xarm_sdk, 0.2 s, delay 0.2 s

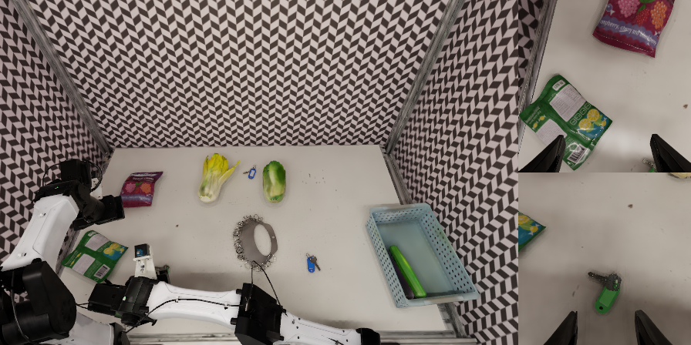R 193 245 65, 67 13 -73, 20 -98 1, 50. L 339 398 143, 34 11 -93, 31 -95 0, 82. Camera -109 -48 883, 64 0 -77, -1 -100 -1
right.set_servo_cartesian([193.1, 245.4, 65.1, 179.3, -43.3, 12.0])
right.set_gripper_position(460)
left.set_servo_cartesian([338.6, 398.1, 143.4, -179.9, -20.9, 17.9])
left.set_gripper_position(744)

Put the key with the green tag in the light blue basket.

right.set_servo_cartesian([204.1, 251.6, 25.3, 178.4, -43.3, 11.5])
right.set_gripper_position(421)
left.set_servo_cartesian([338.4, 398.0, 143.1, -179.9, -21.0, 17.8])
left.set_gripper_position(746)
